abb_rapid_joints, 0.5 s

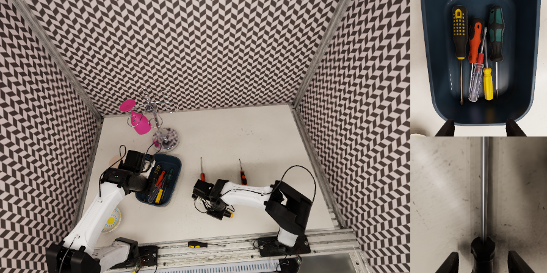R joints 58 100 59 -47 0 -5, 159 -53 22, 2 1 -100, 89 -46 1, 44. L joints -17 70 59 -61 1 3, 244 229 145, 26 -10 -96, -33 -94 1, 49. Camera -93 -8 993, 55 -1 -84, -7 -100 -3
T_ROB_R: MoveAbsJ [58.3,100.2,58.9,-47.0,0.5,-4.8], vmax, fine, tool0;
T_ROB_R: g_MoveTo 44.4;
T_ROB_L: MoveAbsJ [-16.7,70.5,58.7,-61.4,1.2,2.6], vmax, fine, tool0;
T_ROB_L: g_MoveTo 48.5;

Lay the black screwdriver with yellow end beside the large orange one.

T_ROB_R: MoveAbsJ [58.3,102.1,59.0,-46.8,0.4,-4.3], vmax, fine, tool0;
T_ROB_L: g_MoveTo 49.8;
